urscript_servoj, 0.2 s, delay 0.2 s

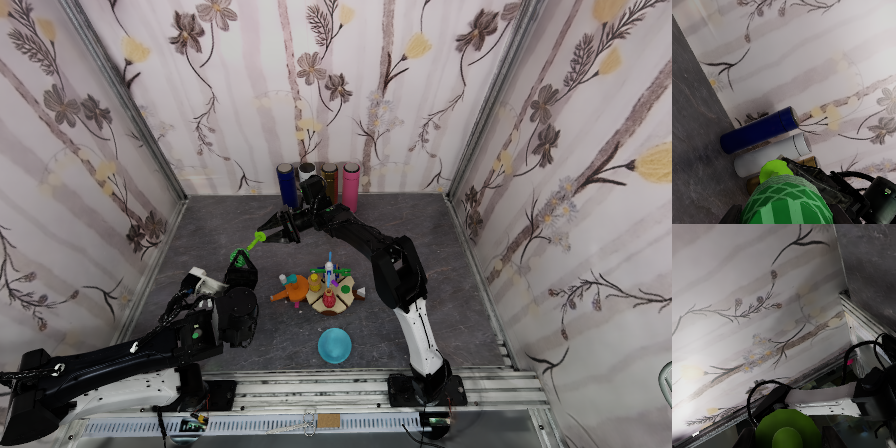R joints 34 126 108 -14 -70 86, 355 131 242, -29 94 -19, -39 -30 -87, 33. L joints -63 53 36 -1 -76 -81, 244 171 280, 98 19 -6, 14 -42 90, 42. Camera -141 -59 877, 64 -1 -77, -2 -100 0
servoj([0.5928, 2.1993, 1.8800, -0.2485, -1.2173, 1.5076]) # right
rq_move(172) # right
servoj([-1.1071, 0.9225, 0.6311, -0.0185, -1.3214, -1.4213]) # left
rq_move(148) # left

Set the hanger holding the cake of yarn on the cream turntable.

servoj([0.5928, 2.1978, 1.8817, -0.2485, -1.2173, 1.5076]) # right
rq_move(255) # right
servoj([-1.0940, 0.9214, 0.6055, -0.0006, -1.3036, -1.4139]) # left
rq_move(255) # left
